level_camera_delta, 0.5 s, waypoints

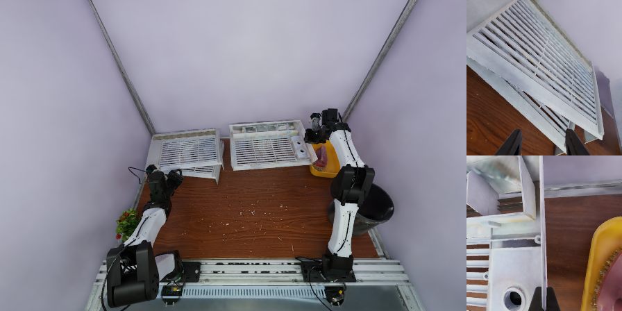R 370 717 689, -21 80 56, 98 21 7, 4. L -280 727 484, 4 43 90, 69 -67 28, 41. Camera 891, -2 78 63, 100 2 0

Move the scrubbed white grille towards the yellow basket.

R480560520507498518496 L504514516526471470501
